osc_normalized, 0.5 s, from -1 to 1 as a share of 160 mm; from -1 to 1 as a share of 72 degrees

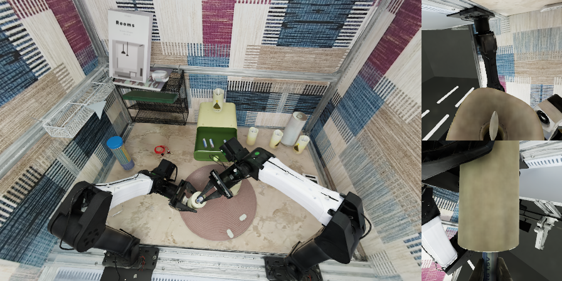R 143 41 258, -49 77 -42, -69 -63 -36, 13. L 162 65 164, -32 -94 -7, 93 -33 13, 52. Camera -99 6 817, 66 3 -75, 7 -100 1

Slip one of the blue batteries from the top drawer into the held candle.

[0.001, 0.002, -0.001, 0.000, 0.000, 0.000, 1.00, 0.000, 0.000, 0.000, 0.000, 0.000, 0.000, 0.76]
